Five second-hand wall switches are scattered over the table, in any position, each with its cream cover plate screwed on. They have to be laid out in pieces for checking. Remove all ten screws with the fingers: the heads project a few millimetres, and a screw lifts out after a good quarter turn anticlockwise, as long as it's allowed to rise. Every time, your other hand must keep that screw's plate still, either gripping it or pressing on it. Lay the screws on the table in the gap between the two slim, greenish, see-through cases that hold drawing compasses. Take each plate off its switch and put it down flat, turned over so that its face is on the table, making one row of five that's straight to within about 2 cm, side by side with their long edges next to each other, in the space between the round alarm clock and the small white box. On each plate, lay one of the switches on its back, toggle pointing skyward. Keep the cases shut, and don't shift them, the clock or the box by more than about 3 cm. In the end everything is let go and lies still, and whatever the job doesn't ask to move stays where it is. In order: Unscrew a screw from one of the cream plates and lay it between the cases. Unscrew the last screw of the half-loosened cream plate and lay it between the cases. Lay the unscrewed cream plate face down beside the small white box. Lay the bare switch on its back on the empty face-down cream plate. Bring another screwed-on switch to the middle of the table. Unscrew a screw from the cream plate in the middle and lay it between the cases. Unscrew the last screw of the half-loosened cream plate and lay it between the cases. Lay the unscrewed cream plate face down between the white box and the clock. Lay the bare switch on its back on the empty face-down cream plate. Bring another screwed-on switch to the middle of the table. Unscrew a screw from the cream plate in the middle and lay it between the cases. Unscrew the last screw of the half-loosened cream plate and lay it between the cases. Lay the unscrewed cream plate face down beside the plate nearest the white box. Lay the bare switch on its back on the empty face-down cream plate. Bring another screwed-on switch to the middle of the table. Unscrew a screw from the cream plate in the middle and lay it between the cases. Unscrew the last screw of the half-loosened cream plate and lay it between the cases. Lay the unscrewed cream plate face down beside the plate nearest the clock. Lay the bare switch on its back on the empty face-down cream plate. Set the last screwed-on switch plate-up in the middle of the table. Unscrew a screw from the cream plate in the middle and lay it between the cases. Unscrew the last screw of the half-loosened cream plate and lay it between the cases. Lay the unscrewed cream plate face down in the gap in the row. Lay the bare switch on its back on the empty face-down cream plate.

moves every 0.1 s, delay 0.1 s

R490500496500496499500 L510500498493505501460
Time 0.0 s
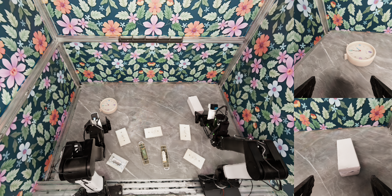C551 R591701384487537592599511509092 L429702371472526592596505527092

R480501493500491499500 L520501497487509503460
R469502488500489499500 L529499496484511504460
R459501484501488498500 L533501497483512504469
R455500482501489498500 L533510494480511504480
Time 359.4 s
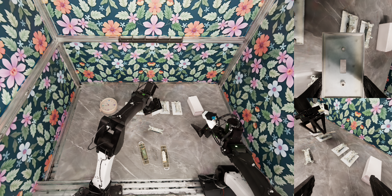C551 R575682362445535576576483563091 L518700388538587530589456513066

R521510516486515499500 L490544527505502522490
R520507515487513499500 L491541525505502520490
R520508515487514499500 L489544523504503521490
R520508514487514500500 L488543521504503522490
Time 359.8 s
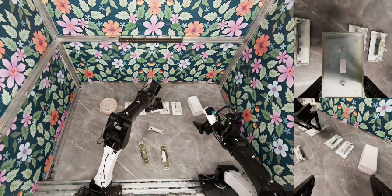C551 R580687367455548576583490555091 L518709396524590535595471508066

R519507512488513500500 L490541521504503521490
R515503509492510500500 L490535512502502517490
R514503509493509500500 L490533507501501516490
R513503509492509500500 L490530504501501515490
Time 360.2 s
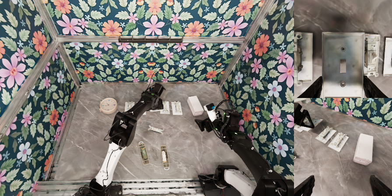C551 R584690369463556574588494548091 L517715402514591539599483504066

R514502511492510500500 L492529505501501514490
R513501509493509500500 L492530503500501514490
R511500507494508500500 L492529502500501513490
R510501506493509500500 L491528500499500510490
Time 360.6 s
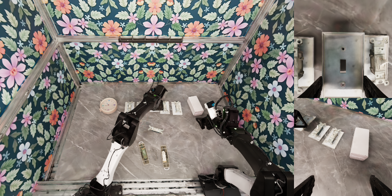C551 R588692372471563572591497540091 L517719404505591542600494501066

R510500507492510500500 L491527498499500508490
R510500507491511500500 L492527499498499506490
R508500505491510500500 L493529498498499505490
R504500502493507501500 L493528497498499505490
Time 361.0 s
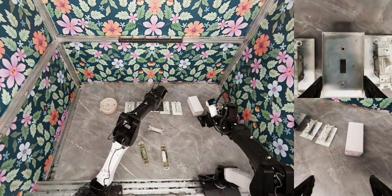C551 R590693374478569569595498533091 L516720404503590543600496501066

R502500500496504501500 L493528496497499505490
R501499500498502501500 L493526496497499505490
R500497500 L493524497497499505490
R499496501 L493524497497499505490
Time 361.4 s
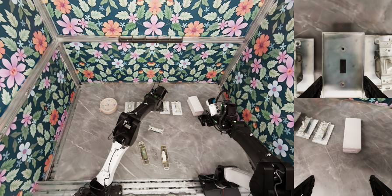C551 R592694374481572566596499529091 L516721404503590543600496501066

R499495502 L494524497497499505490
R499495502 L494521497497499504490
R499497502 L496514497498499503490
L498504498
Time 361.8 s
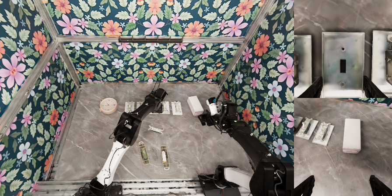C551 R592693375481572567596500528091 L515727404499591541600500501066

hold
hold
hold
hold
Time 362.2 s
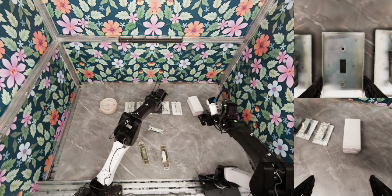C551 R591693375481572566596500528091 L515727404499591542600501501066

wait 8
L499499499500500500514
L500498499
L500497499500500500512
L501496500
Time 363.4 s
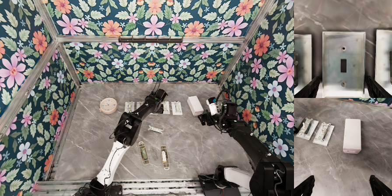C551 R591693375480572566596500528091 L515727404498591542600501502078

L501487500
L501479500
L502472501
L504466504
L506464505503509497500
